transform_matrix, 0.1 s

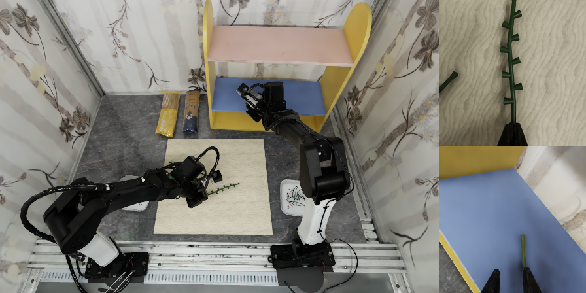R 542 -181 172, 79 34 -51, 58 -68 45, 21. L 219 12 38, 14 -44 -89, -95 -32 1, 4. Camera -123 -50 894, 54 0 -84, -4 -100 -3
right matrix: 0.195 0.584 0.788 0.542 0.651 -0.678 0.341 -0.181 0.734 0.447 -0.512 0.172; gripper: 0.021
left matrix: 0.290 -0.946 0.141 0.219 -0.839 -0.323 -0.439 0.012 0.461 0.009 -0.888 0.038; gripper: 0.004

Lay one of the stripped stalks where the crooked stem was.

right matrix: 0.198 0.556 0.807 0.491 0.641 -0.697 0.323 -0.176 0.742 0.453 -0.494 0.189; gripper: 0.022
left matrix: 0.138 -0.989 0.052 0.160 -0.872 -0.146 -0.468 0.025 0.470 0.019 -0.882 0.051; gripper: 0.000
